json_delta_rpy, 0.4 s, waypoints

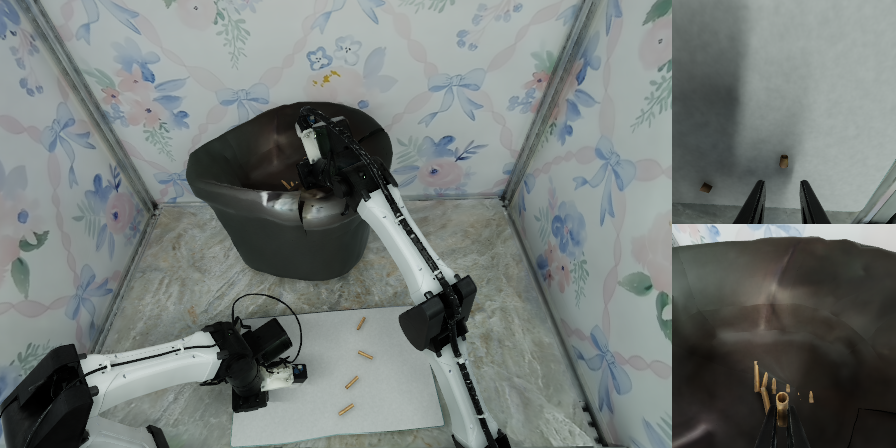R 526 12 340, 74 45 -50, 52 -85 0, 6. L 140 134 35, 0 0 -100, -98 -19 0, 25. Camera -115 -73 876, 66 3 -75, 0 -100 -4

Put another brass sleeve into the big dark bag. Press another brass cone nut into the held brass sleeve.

{"right": {"position": {"x": 0.0, "y": -3.0, "z": -7.9}, "rotation": {"roll": -0.9, "pitch": 0.8, "yaw": -0.5}, "grip": 0.00}}
